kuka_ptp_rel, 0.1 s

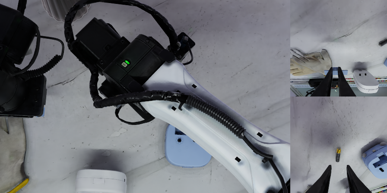R joints 49 124 104 -67 7 91, 294 12 68, 12 -4 -99, -67 -74 -5, 34. L joints -19 90 71 -70 -1 -19, 258 212 110, 0 0 -100, -1 -100 0, 15. Camera 154 0 753, 19 1 -98, 4 -100 0

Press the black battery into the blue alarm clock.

R: PTP_REL {A1 -0.28, A2 0.48, A3 0.62, A4 0.27, A5 0.41, A6 -0.24}
R: GRIP(32.6)
L: PTP_REL {A1 0.00, A2 0.06, A3 0.04, A4 -0.03, A5 0.00, A6 -0.01}
L: GRIP(0.0)
